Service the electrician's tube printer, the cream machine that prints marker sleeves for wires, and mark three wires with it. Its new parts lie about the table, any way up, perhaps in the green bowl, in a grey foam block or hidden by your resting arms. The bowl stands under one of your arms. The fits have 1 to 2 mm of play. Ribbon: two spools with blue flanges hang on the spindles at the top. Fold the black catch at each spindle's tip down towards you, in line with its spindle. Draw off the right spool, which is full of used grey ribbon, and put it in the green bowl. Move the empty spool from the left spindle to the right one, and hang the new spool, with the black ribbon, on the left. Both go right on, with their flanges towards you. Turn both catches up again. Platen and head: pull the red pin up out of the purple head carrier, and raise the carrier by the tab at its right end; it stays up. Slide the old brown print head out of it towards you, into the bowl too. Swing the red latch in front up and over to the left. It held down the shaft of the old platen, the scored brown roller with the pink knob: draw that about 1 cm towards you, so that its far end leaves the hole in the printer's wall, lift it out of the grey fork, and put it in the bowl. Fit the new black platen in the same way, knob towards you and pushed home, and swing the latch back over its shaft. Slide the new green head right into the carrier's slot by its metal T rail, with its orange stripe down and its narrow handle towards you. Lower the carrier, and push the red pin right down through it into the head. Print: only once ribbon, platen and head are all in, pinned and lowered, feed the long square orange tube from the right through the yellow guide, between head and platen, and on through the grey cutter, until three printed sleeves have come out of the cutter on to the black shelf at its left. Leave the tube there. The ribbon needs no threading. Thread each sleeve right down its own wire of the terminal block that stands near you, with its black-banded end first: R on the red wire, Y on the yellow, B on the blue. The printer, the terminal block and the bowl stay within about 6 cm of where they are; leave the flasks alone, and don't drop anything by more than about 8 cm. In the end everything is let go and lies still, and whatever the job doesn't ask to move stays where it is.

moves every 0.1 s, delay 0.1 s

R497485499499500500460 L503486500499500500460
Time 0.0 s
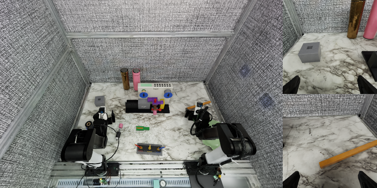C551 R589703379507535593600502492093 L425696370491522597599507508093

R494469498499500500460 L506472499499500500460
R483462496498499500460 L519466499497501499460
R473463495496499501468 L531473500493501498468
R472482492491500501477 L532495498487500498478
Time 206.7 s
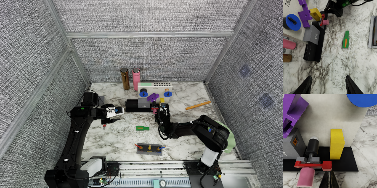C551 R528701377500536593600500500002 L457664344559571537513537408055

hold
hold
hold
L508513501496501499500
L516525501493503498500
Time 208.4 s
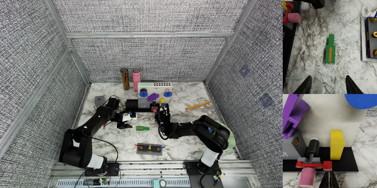C551 R528701376500536593600501500002 L476697345566575506503506400055

L514515500497501495500
L513515499497501496500
L512514498497501497500
L511512499497501497500
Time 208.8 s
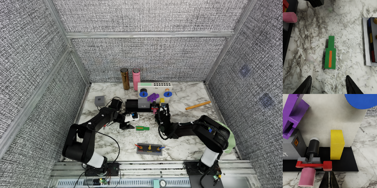C551 R528701376500536593600501500002 L479702346568573504502504400055

L510511498497501497500
L509511497497501497500
L509511496497501497500
L509510496497501497500
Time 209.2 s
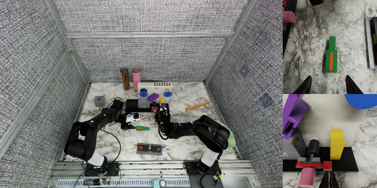C551 R528701376500536593600501500002 L481704346568573504502504400055

L507508496497501497500
L506505496497501497500
L505504495497501498500
L504504495497501498500
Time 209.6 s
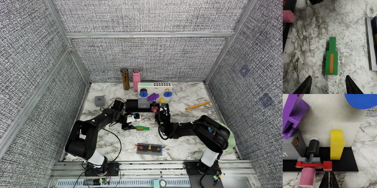C551 R528701376500536593600501500002 L482706347569573504502504400055

L504504495497501498500
L504504495497501498500
L503504495497501498500
L503502496
L502501498
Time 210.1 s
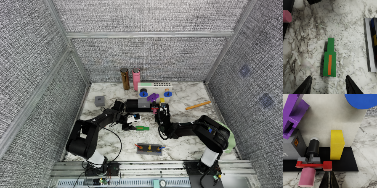C551 R528701376500536593600501500002 L482707346570572502502501400055

hold
hold
hold
hold
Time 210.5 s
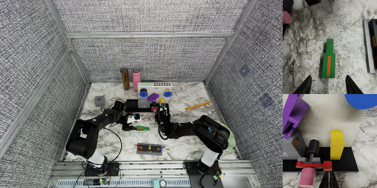C551 R528701376500536593600501500002 L483707345570571502501501400055

L504507502501501500500
L509514505503501499500
L512520505503502499500
L513521505503502499500
L510512507503501499500
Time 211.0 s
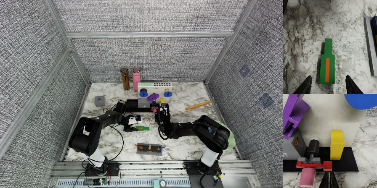C551 R528701376500536593600501500002 L485712345570571500499500400055

L508509506503501500500
L506508505
L505511502501501500500
L504512501
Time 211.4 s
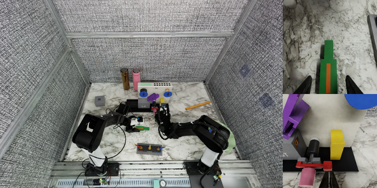C551 R528701376500536593600501500002 L488716345571570499497501400055

L502507502
L502505503
L501505505
L500508503
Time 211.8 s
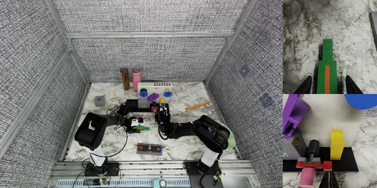C551 R528701376500536593600501500002 L489718345571570498497501400055

L499509501
L499507501
L500504502
L500501503
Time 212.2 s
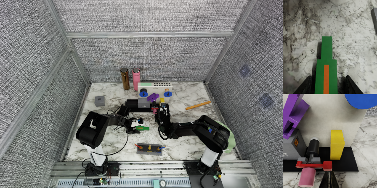C551 R528701376500536593600501500002 L489721345571570498497500400055

L500500503
L500501502
hold
hold
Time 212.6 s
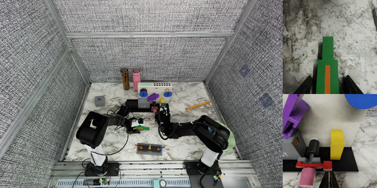C551 R528701376500536593600501500002 L489721345571570499497501400055

L499501501500500501460
L499500501500500501460
L499500501500500501464
L499501501500500501471
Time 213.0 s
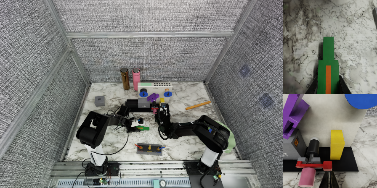C551 R528701376500536593600501500002 L489721345571570499497501400030

L499500501500500501471
L499500501500500501471
L498491498498500502490
L497482495496500502490
L498472498499500501490
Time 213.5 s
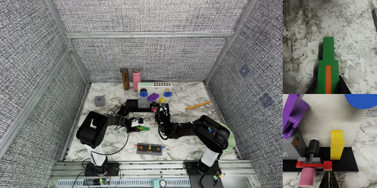C551 R528701376500536593600501500002 L489721345571570498497500400030

L501462503503500499490
L502466506505500498490
L503476506505500498490
L501487503503500499490
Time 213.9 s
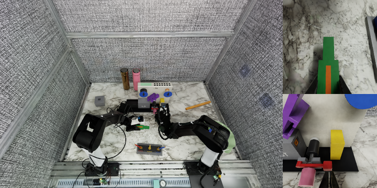C551 R528701376500536593600501500002 L489714345570571497497498400030

L501491502
L502490503504500499490
L502490504504500498490
L502490504504500498490
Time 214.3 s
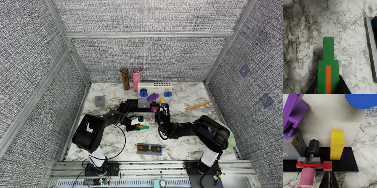C551 R528701376500536593600501500002 L488714344569572496497498400030

L502492504503500498490
L501495503
L501497503
L501498503
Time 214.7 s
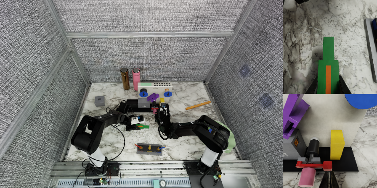C551 R528701376500536593600501500002 L489712345570571498497500400030

L501498502
L501498502
L501498502
L501498501
hold
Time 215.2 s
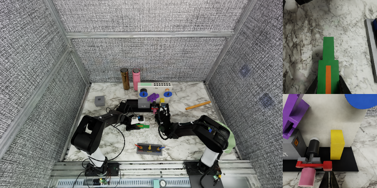C551 R528701376500536593600501500002 L489712345570571499497501400030

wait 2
R513493497502495498500 L506486501494498499490
R526487494504491495500 L512472503489496497490
R534480492506488494500 L515464504485495496490
R531466497509486495540 L517463498481494496490
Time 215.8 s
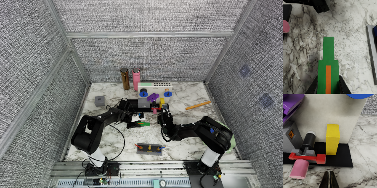C551 R534703374498538593600496504002 L491706349572570499500499400030

R524461498511483495540 L516466492477494497490
R519465497510482494522 L515470490475494498490
R517469495509481493500 L515469491475494498490
R514470494509480492500 L515471491473493498490
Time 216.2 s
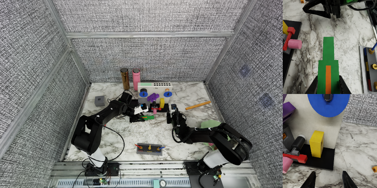C551 R545695372489532594598490515042 L497691352576565495505487401030

R512472493509481492500 L515476491473493499490
R510473492509480491500 L515477492472493499490
R508475491508480490500 L516476494472493499490
R507479490506480490500 L516476495473494498490
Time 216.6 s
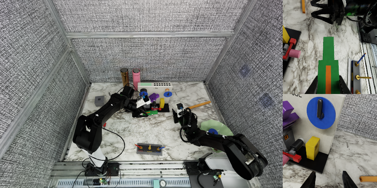C551 R553687371478525594595482527042 L502678353580560490510470405030

R504482488505480490500 L516475496473494498490
R502485487504479489500 L517474496472494498490
R500488487504480489500 L517476497473494499490
R499485486505478488500 L512488495479496500490
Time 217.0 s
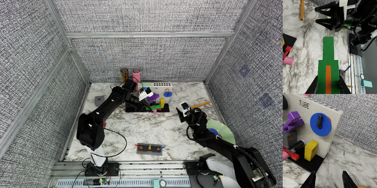C551 R557680370466521592588472539042 L507665354583553485514453413030

R498479485506476488500 L506502493484498502490
R496473485508474487500 L502512494487499503490
R492468485509472487500 L502513496490500503490
R487471484509471486500 L502513498493500502490
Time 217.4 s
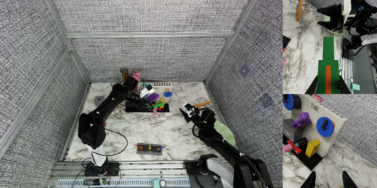C551 R560675367453521586576461552042 L509661353584551482517444419030

R485474482508471486500 L503512499494501502490
R483476481508472487500 L502510499495501501490
R482476481508472487500 L502507498497501501490
R481478481508473488500 L501501499
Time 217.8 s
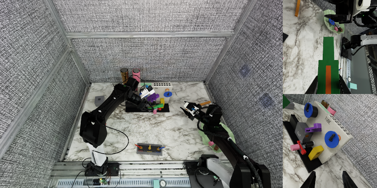C551 R558667365436521574556447563042 L509664353584551479517440422030

R481481482508473488500 L500499499
R479485482507474488500
R479485482507474488500
R477486481507474488500
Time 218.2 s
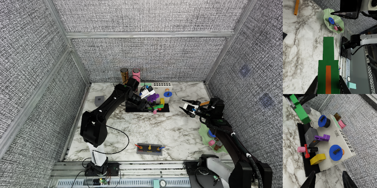C551 R552660363423524559532435568042 L510664353583551478517439423030

R476487480507474488500
R474490479506474489500
R475492479506475489500
R474494479506475489500
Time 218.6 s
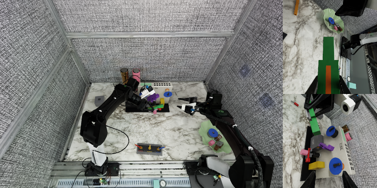C551 R546656361415530543507426566042 L510664353583551478517439423030

R475495479506475490500
R482497481503482493500
R485500483501487496500
R486502485500491498500
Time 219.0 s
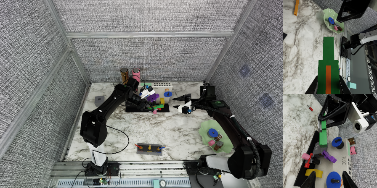C551 R538655359411537527485421560042 L510664353583551478517439422030

R485500490500493499500
R488499494500495500500
R490497497500496500500
R492497498
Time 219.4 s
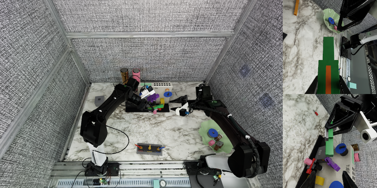C551 R534657356410539521480422559042 L510664353583551478517439422030

R491497499501498499500
R491496499501498499500
R493496499
R497495499
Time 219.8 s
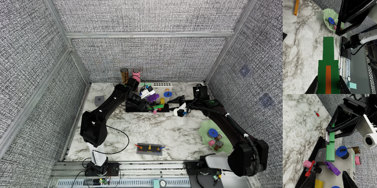C551 R531658356410540519477421557042 L510664353583551478517439422030

R499493499
R500493498
R500493498
R500493498
R500494498
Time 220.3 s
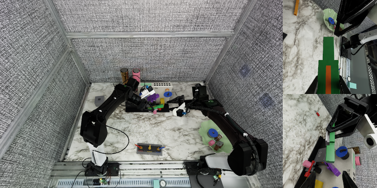C551 R530657357410540519477421556042 L510664353583551478517439422030

R500496497
R500499496
R500499497
R500499498
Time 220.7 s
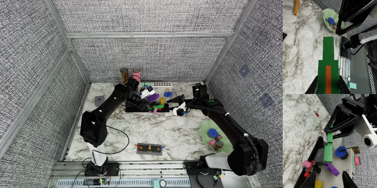C551 R530657356410540519477421557042 L510664353583551478517439422030

R500498498
R500498499
R500498499
R500498499
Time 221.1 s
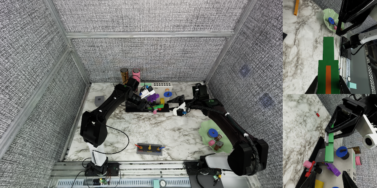C551 R530657356410540519477422558042 L510664353583551478517439422030

R500498499
R500498499
R500498499
R500498499
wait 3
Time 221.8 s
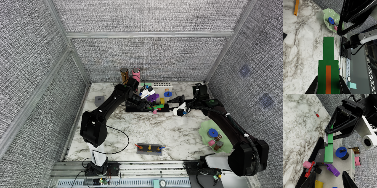C551 R530656356410540518477422558042 L510664353583551478517439422030

hold
R492502504500500502500
R485503508500500504500
R480508509499500505500
R480514508497501504500
R485517508496502502500
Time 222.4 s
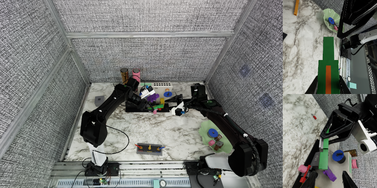C551 R526655356408536518479420556042 L510664353583551478517439422030

R487516509497502501500
R490516510497503500500
R491517510497503499500
R492518509497503498500
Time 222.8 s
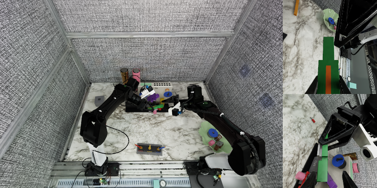C551 R522656356407533516481420556042 L510664353583551479517440422030

R495517508497503497500
R495518507497503497500
R494519506497503497500
R494520506497503497500
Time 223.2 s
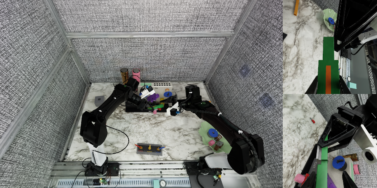C551 R520657357407533515481420557042 L510664353583551479517440422030

R496519506497503497500
R499518507497503497500
R500517507497503497500
R500516507497503497500
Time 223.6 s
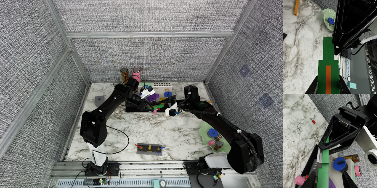C551 R518658357407533515480420557042 L510664353583551479517440422030

R500516507497503497500
R500515506497503497500
R500513505498503498500
R500509503
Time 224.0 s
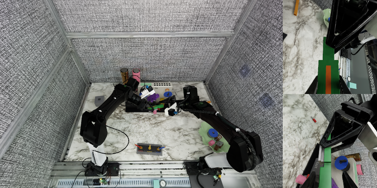C551 R518660358408535516480421558042 L510664353583551479517440422030

R500504502
hold
hold
hold
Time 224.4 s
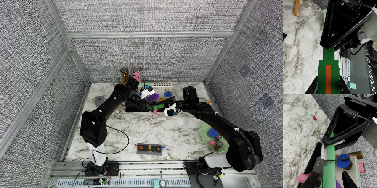C551 R518662358408536517480422559042 L510664353583551479517440422030

hold
R500500499500500500460
R500500499500500500460
R500500499500500500479
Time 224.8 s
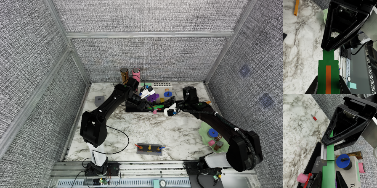C551 R518662358408536517480422559019 L510664353583551479517440422030

R500500499500500500484
R500500499500500500484
R500500499500500500483
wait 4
L500499500500500500527
L500500500500500500527
L500499500500500500523
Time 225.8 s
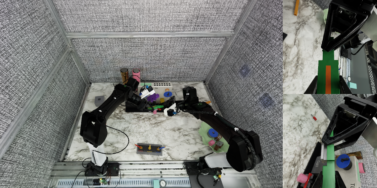C551 R518662358408536517480422559017 L510664353583551479517440422043

R501497500
R501496500
R501496500
R501496500
R500496501
R500496500
R500496500
R500496500
R499496500
R499496500
R499496500
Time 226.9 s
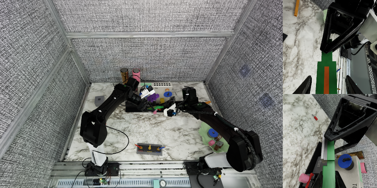C551 R518663358409537517480423560017 L510663353583551479517440422055

R500496500
R500497500
R500498500 L487495499498501500500
L473488498497501501500
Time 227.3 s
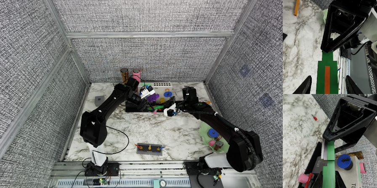C551 R518662358408536517480422559017 L509663352583551478517440422055

L471488497497502501500
R499503500495504504490 L468492502497501503500
R498505500490509508490 L469497503496500504500
R498510500485513512490 L468507506495497507500
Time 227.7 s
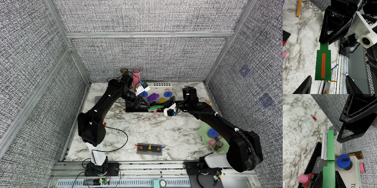C551 R518662358408535518482423561017 L501656353584551480517441421055

R498512502482516514490 L466518507493494511500
R497511506482518514490 L463530504490491516488
R497507509483519514490 L460536502489489520488
R499502510489515511490 L469532500490492517493
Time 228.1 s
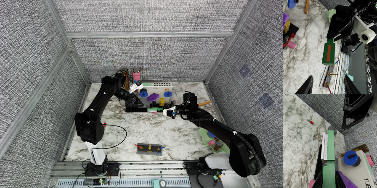C551 R517666356407528523498434575017 L491657356582556484526440425047

R500501510489516511490 L466532498489491519500
R500503510488518512490 L462530497490490521500
R500505507490515510490 L467527496491491518500
R501506508488516511490 L463529495490490519500
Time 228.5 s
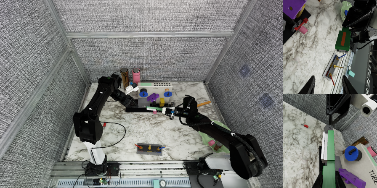C551 R516668356408523531514445582017 L482663357574566486542439433044

R502505510488518512490 L460529494489489521500
R503505508490515510490 L467525495491491518500
R503505508489516511490 L463527495490490519500
R503504509488518512490 L460529493489489521500
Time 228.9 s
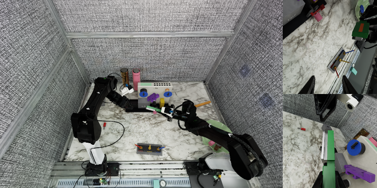C551 R516670357410520538527457586017 L473669358566575488556442441044

R503504508491515510490 L465525493490491518500
R504505508490517511490 L461526493489490519500
R505504510488519513490 L459527493488489520500
R504504508491516510490 L465525492489491517500
